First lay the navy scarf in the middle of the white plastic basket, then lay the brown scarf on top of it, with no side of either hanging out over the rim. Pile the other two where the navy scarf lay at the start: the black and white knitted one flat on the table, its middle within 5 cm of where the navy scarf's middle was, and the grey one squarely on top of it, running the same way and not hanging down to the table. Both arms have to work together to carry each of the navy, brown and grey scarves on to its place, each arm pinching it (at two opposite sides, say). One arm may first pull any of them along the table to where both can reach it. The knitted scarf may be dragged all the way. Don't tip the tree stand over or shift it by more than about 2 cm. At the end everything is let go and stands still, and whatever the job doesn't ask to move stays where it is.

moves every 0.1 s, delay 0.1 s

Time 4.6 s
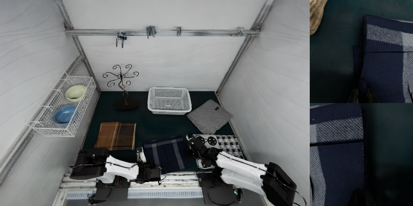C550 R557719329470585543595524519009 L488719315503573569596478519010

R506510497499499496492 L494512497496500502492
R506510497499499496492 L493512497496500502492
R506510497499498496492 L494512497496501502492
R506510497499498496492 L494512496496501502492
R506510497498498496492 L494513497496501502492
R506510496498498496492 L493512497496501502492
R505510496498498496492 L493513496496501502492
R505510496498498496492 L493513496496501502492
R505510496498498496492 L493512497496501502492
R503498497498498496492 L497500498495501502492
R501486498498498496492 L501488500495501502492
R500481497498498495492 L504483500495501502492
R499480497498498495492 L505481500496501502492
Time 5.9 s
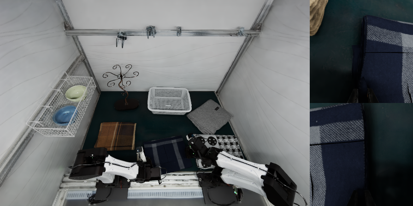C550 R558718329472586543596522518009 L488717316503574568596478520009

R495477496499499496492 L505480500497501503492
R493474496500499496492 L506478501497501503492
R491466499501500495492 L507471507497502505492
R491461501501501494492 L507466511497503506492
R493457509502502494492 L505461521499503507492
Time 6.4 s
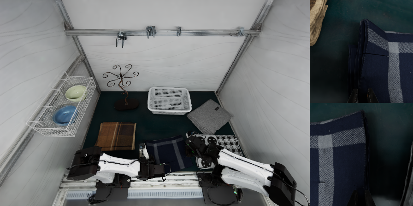C550 R556708329477587544597516518009 L492708317500575566597483519009

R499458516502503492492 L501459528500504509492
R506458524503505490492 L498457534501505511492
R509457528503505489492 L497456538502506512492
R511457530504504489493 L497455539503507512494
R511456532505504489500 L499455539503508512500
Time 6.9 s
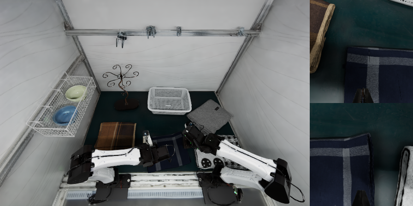C550 R553690337483586549598511514000 L495690330497574568598489518000

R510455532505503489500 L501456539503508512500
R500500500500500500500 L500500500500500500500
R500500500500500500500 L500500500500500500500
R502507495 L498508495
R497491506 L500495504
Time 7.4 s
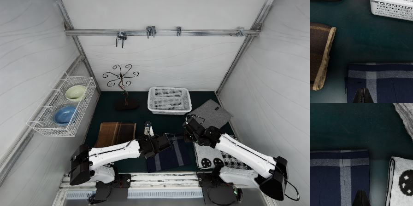C550 R554684342489586550599506512000 L495681337494571570599495514000

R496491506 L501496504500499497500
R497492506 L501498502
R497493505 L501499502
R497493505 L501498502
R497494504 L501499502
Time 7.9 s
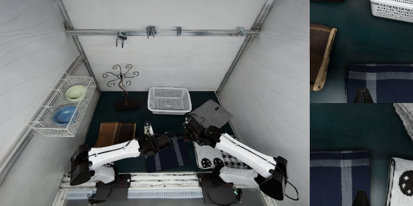C550 R554682342488585551599506512000 L495681337493571570599495515000

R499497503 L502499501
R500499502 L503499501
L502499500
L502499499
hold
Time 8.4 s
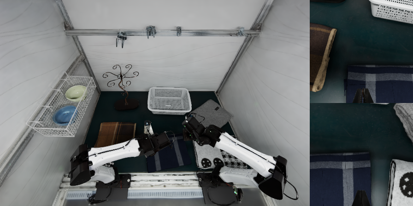C550 R553681343488585552599507512000 L495681338494571570599494515000

hold
hold
hold
hold
R502511496499500502528 L497512494501500498528
R504523492498499503528 L494524487501500497528
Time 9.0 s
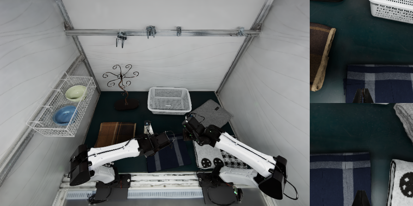C550 R553681343488585552599507512004 L495680338495571570599493515004

R507545484496498506540 L487547476502499494540
R508559478494496508523 L484562468502499492523
R504556479494495510512 L485561469503497491513
R499547484496495512500 L489550476505496489500
R493530490499495511500 L496532486506495489500
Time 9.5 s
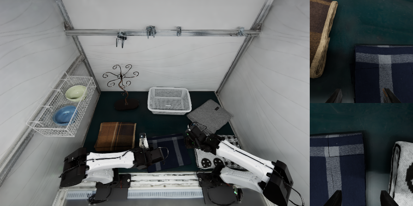C550 R559701336485588544599511511049 L489700326500573569599489512049

R492521493500495509500 L496522492506495491500
R491509497501495507500 L498510498505495493500
R493505499502496505500 L496505501504496497500
R496503498501497503500 L495503502504497500500
R498504497501497502500 L493504502503498502500
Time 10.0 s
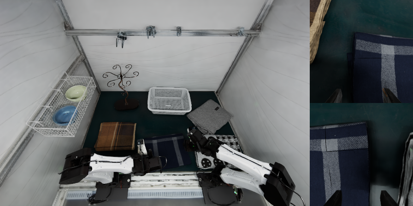C550 R558707335477587543597519512049 L490706323506571571596477515049

R499505496500497501500 L492504502503499502500
R499505496500497501500 L492504502503499503500
R500504497 L492504501503499503500
R499502498 L496501501
L497502500
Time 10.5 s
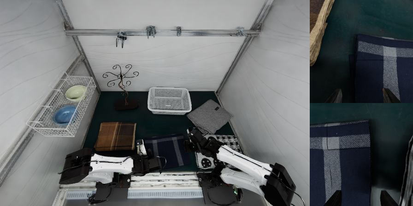C550 R557708334476587543597520514049 L489707323505569572596477516049

L498502500
L498502499
hold
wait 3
R502514497 L500514500499501501500
R504529494 L499528499499501502500
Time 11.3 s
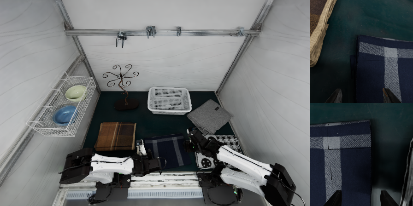C550 R557708334475587543597520515049 L488707323504568573596478516049

R503535495 L499535499
R500530500 L503531500
R494517506 L509519501500501496500
R493509508502501503500 L511511502500501495500
R496507507502501502483 L509507501500501496483
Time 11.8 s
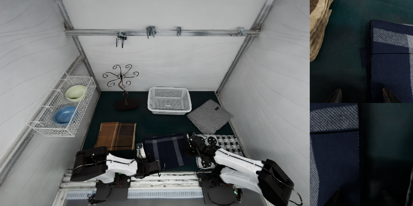C550 R559720331476588541597519515049 L485719323500569573597483516049

R499508504501501501483 L506507500499501497483
R504510502500501499474 L502508499498501498473
R509512500499502497482 L496509498498501500482
R512512499499502495475 L493510497497501503475
R510512498498501495481 L493510496496502504482
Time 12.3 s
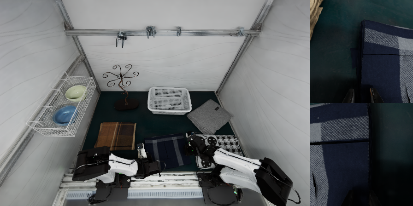C550 R557719333472585544596524515014 L488719324504565576596476515014

R507511497498500497492 L495512495494502503492
R506511496498499497492 L497511495493502503492
R505510496498499497492 L497511495493502503492
R505510496498499496492 L497511495493502503492
R506511496498499496492 L497511495493502503492
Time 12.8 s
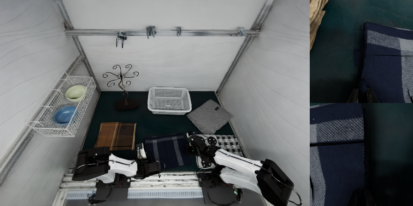C550 R558719334472585545596524514009 L488719324504564577596476515009

R506510496498499496492 L497511495493502503492
R506511496498499496492 L497511495493502503492
R506510496498499496492 L497511494493502503492
R506510496498499496492 L497511495493502503492
R505510496498499496492 L497511495493502503492
R506511496498499496492 L497511495493502503492
R503499498498499496492 L499500497493502503492
R500488499498499496492 L501489500493502503492
R498483498497499495492 L503484500493502504492
R498481498497499495492 L505480500495502504492
R495476496498500494492 L507476500496503505492
R493472495499500494492 L509472502496503505492
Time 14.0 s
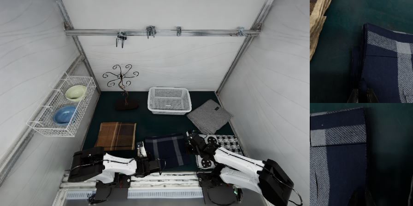C550 R558715334476587544597520513009 L488715324502567574597480515009

R492462499501501493492 L511463508497503506492
R493457504501502493492 L512457513498503507492
R497452511502503492492 L510450522500504508492
R503453516502504490492 L506447529501504510492
R510454520502506487492 L501445534502504511492
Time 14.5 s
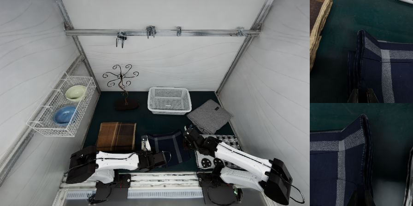C550 R553701336478585547598517514009 L493702328500568574598485513009

R513453523502506486492 L501443536503505512492
R515453524503505486492 L501442537504505512492
R516453525503505485492 L502442538505506512492
R516454524503504486492 L503445537505506512492
R515455524503504486492 L502448537505506512492
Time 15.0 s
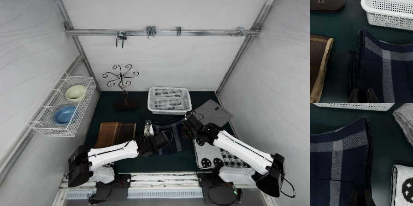C550 R552678348489583554599507509009 L495679343496564576599496509009

R515465519503504487492 L501456530504505511492
R514473514502503488492 L500464524504504509492
R513486507501503490492 L499477514503503506492
R512493503500502492492 L497485509502501504492
R511496502500502494492 L497489507
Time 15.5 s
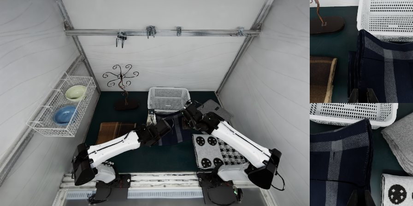C550 R553667354497582557600499507009 L497668352494562579600505504009

R509496502500502495492 L498488507
R508495503501502496492 L498487507503499499492
R507494504501502496492 L498486507503499498492
R506495503501502497492 L498488506503499498492
R504497502501501497492 L499491504503499498492
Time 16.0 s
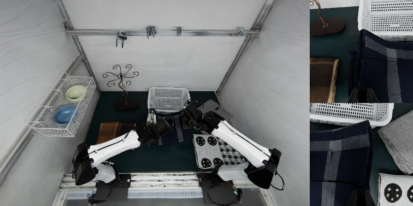C550 R554666355500582557600496506009 L496667353493562578600508503009

R503500500 L500494502
L500495501
L500495501
L500496501
L500496500
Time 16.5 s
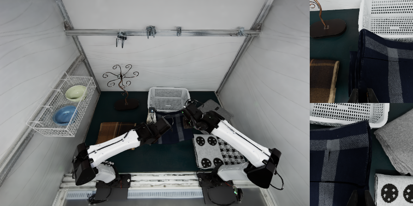C550 R556665355502581558600494505009 L496666353493561579600507503009

L500497500
R498501499 L500498500
hold
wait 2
R501501517500501500492 L502500518501500501492
R504500534501501499492 L504499536502501502492
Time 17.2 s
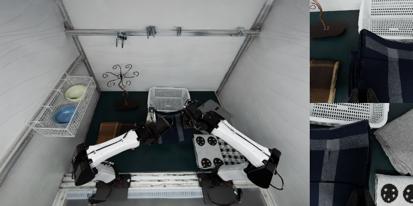C550 R556665355503581558600493505009 L496665354493560580600507504009

R504499551503501498492 L507500555502502503492
R503497558504500499492 L513504564502504503492
R500495560505498499492 L519506566501507503492
R500494561505497499492 L521505567502508502492
R500494562505497499492 L521503568502509501492
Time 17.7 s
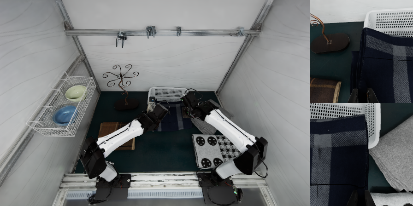C550 R559667375510580559599489499009 L495664375488556582599512507009

R501494563505498499492 L521502569503509501492
R501495563505498499492 L520503570503509501492
R502495562505498499492 L521504570503509501492
R503495562505498499492 L520505570503509501492
R503495562505498498492 L520504570503509501492
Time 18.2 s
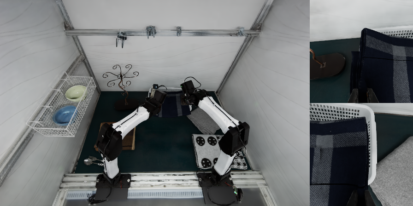C550 R561666401513577563599485497009 L498663402488552585599516504009

R503498559504498498492 L519507567502509501492
R503502556503499497492 L518510564501509502492
R505514541500499496492 L516524549498508503492
R505526529497499494492 L513537537495507505492
R506540514495499492492 L510553521491506507492
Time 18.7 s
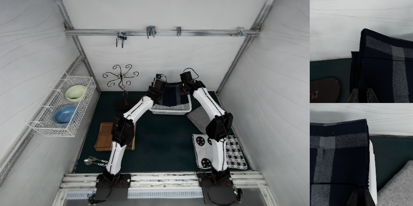C550 R563667424516572567598482495009 L502663426489547588598521501009

R504546509494500491492 L508560514490505507492
R505549506495500491492 L505563509489503506492
R504551507495501491492 L503563508490501506492
R504550507496501493492 L501561507489500505492
R503546507496502495492 L500559507489500503492
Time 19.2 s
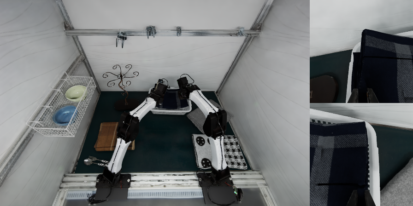C550 R565684426524576560596472498009 L503681430485554583595530497009

R503541507496502497492 L501556505488500501492
R502538507497502499492 L502554504488499500492
R502536507497502500492 L503554502488499499492
R502535506498502501492 L503555501489499498492
R503533504498502501492 L502552499490500497492
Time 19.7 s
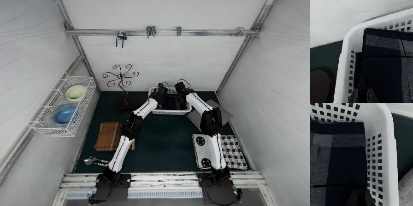C550 R565698427528579554595468499009 L501694432480561577594535497009

R503532504 L503549499492501496492
R501527504 L506542499494502496492
R501524505 L507539498495502496492
R500519505501502502515 L508536499495503496515
R499516505501502502515 L509534499495503496515
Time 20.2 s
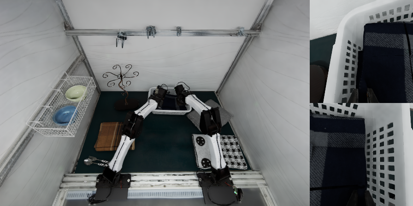C550 R566705427529580553594467499010 L500701432477564574594535499010

R499513505501502502512 L510532499495503496512
R498511504 L510533497494503497500
R498508504 L510532496493503498500
R498505504501502502500 L510531496493503498500
R498504504501501502500 L510530496493503498500
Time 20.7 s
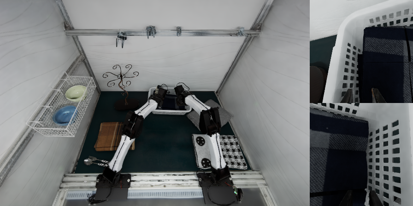C550 R566706427529580552594467499022 L500700433478562575594534500022

R498503504501501502500 L509531495492504498500
R498504503 L508532494492504498500
R498504503 L508534494492504499500
R498504503 L508534493492504499500
R498505503 L508532494492504499500
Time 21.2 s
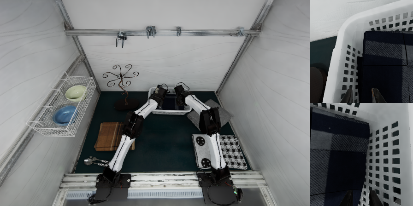C550 R566706427529580553594467499022 L500701433478562575594533500022

R498505503 L507524494494503499500
R499504502 L505515495495502499500
R499502502 L504511495496502499500
R499500502 L503510496497502500500
R499499502 L502508496497501500500
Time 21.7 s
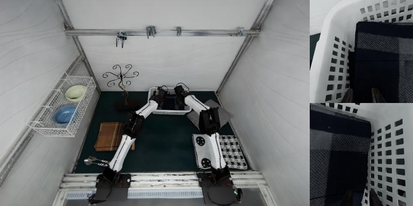C550 R566708427529580552594467498022 L502705433480565573595532497022

R499499502 L500507497
L499507497
L499505498
L499505498
L499504498
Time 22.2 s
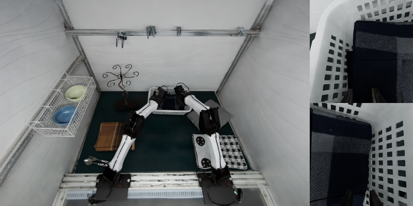C550 R566708428528580553595468498022 L502706433481566572595531496022

L499503498
L498502498
L498500499
hold
hold
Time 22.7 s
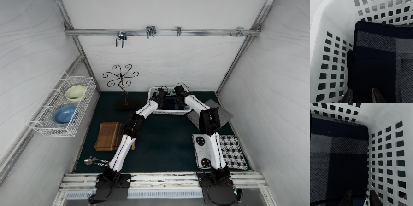C550 R566708428528580553595468498022 L502708432481567571595531495022

hold
hold
hold
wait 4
R500494500 L500493500
R499489500 L500488500
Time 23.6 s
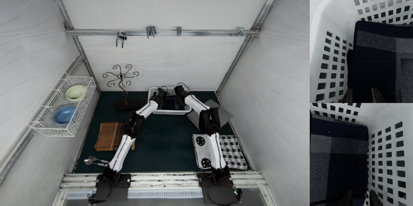C550 R566707428528580553595468498022 L502708432481568571595531495022

R499481499501500500500 L500479500502501500500
R500478497501500500500 L501470502505501500500
R501470494502499499500 L501456502509502500500
R501458494504498499500 L501441503512503499500
R500443495507498500500 L500423504516503497500
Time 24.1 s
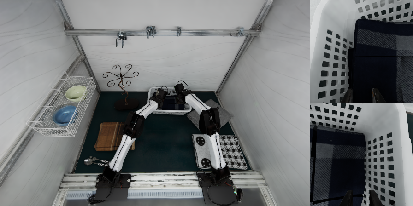C550 R565703429527579554595469497022 L502707431481568571594533494022

R500428496510497502500 L501408507520504495500
R486433490510494503500 L495412498520506493500
R473447482508492503500 L490419489519509492500
R451463470505487504509 L480431470516514491511
R431477459503482504509 L474436461516519489511
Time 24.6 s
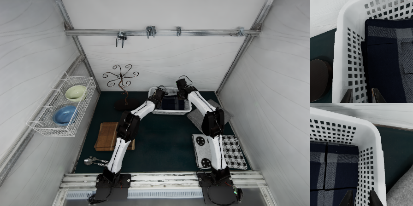C550 R562686428523575562596472498024 L498698422486567573593534487025

R419482454503479505511 L465441455515521489512
R418479455504479506507 L461445456515521490507
R422476458506480508509 L467451456516524490509
R425476459507480508506 L468464450513525493506
R426481458506481508505 L473467451514527492500
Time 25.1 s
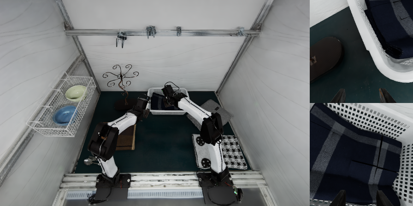C550 R530684411502575566594476524040 L479694395506569572590527466042

R424483458506480508500 L476465453516528491500
R423488457506480508500 L476468453517528491500
R425492457506480508500 L476474451517529492500
R426498458505480508500 L478481449516531494500
R425504459505480508500 L478488446514532495500
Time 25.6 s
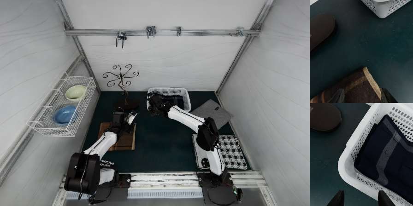C550 R499683394479571567587482547043 L461697368529568567581519445044

R425516461504480507500 L480496444513533496500
R425530461504480505500 L481503441513535496500
R427540462503480505500 L487505447513534497500
R428540463504479506500 L492505453513532497500
R437534469505481507500 L500499467514527498500
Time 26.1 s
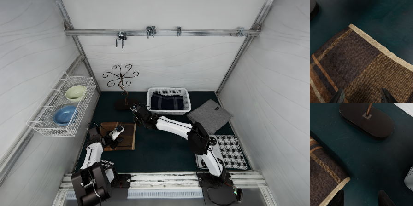C550 R471693377458567561573486566043 L445705345550566557567512427044

R446529475505483507500 L501492480516522500500
R460517484505487507500 L501483497518516503500
R469508489504490507500 L499481506517510503500
R479496494504494506500 L498482510515506503500
R485490497503496505500 L496483512513503502500
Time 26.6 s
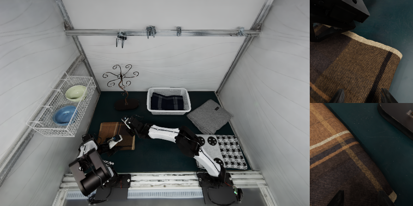C550 R456707369446564554562487578043 L446709335563562547551513415044

R489490497503497504500 L495483512512502502500
R491493496502497503500 L495484513511501502500
R493497495502497502500 L495486511509500502500
R494498495501497501500 L497490507507500501500
R495499495 L498494504504500501500
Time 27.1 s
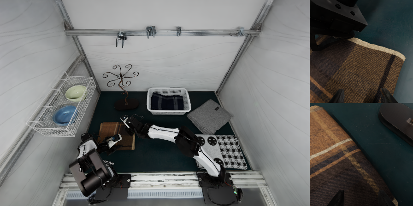C550 R454705369443561554561488578043 L446706337563559551549520415044

R497500496 L498498503
L499500502
hold
hold
hold
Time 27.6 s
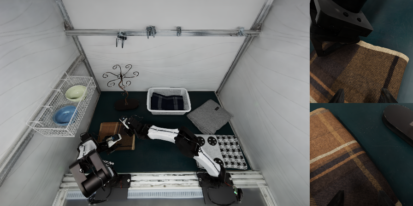C550 R452705368441561553560488579043 L445704338563557553549523416044

hold
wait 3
R502513501500502500500
R502526501500504500500
R503536500500504500500
R506542498500504499500
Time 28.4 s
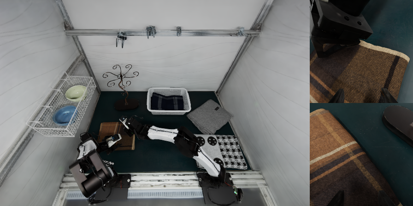C550 R452707369441560554560488579043 L445704338563557553549523416044

R507536497500503499500
R507526496
R508525496499502498500
R508524496498502497500
R509524495497502495460
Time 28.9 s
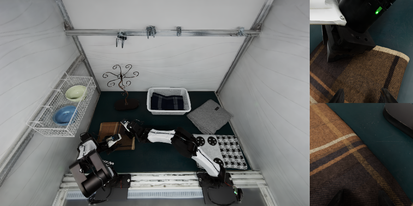C550 R452713368440556557562488578043 L445704338563557553549523416044

R509524495497501495460
R512526497496502493478
R512526496496501494492
R511523496496501494492
R510522496496501494492
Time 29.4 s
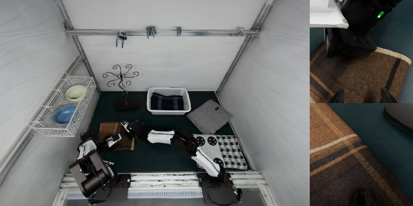C550 R451713368439555557562488577009 L445704338563557553549523416044

R509519496496501494492
R509519496496501494492
R509518496496500494492
R508518496497500494492
R508518496497500494492
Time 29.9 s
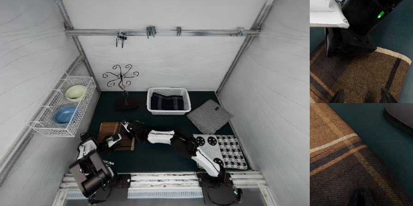C550 R451714368439555557563489577009 L445705338563558553549523416044

R508517496497500494492
R508518496497500494492
R508517496497500494492
R508518496497500494492
R508517496497500494492
R512503496497501494492
R515489496497501494492
R529489493497503494492
R542488490497504494492
R553487489499505495492 L505496506
R556484492501505498492 L510492512
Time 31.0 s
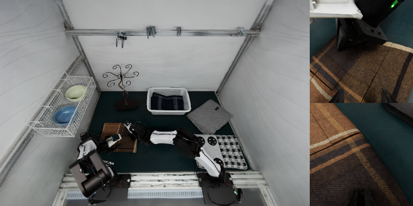C550 R459715364443560556563489577009 L445705338563558553549523416044

R558484495502507499492 L517486524
R559484498502508500492 L520481533
R559485500503509501492 L517492534500497500500
R560486501503509501492 L510503533501495500500
R555488503504509501492 L502511526501494500500
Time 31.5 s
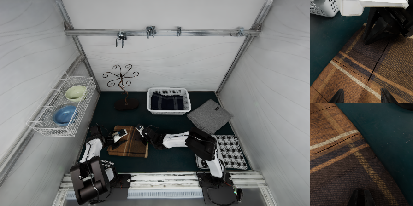C550 R481714357446562557566490574009 L454701345565558549545522413044

R550490504504509500492 L500515518500494500500
R539491506504508500492 L498510511501496500500
R532492507503507500492 L498504508502497501500
R523491510503507499492 L498502506
R517491510503506499492 L499503504
